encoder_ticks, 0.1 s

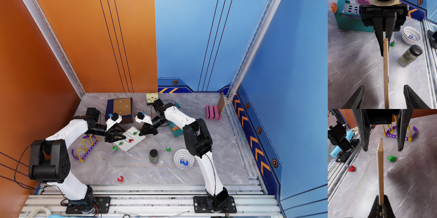R joints 31 133 110 -56 -63 -59, 332 70 122, -37 81 -46, 92 27 -27, 5. L joints 1 95 65 -49 60 61, 315 164 148, 10 -86 -49, -93 -26 26, 57. Camera -134 -58 879, 65 0 -76, 0 -100 0
2406,3556,3296,1412,1337,1374,5,2056,3132,2782,1490,2735,2743,57

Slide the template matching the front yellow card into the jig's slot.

2406,3556,3296,1412,1337,1374,0,2052,3115,2766,1502,2721,2728,56
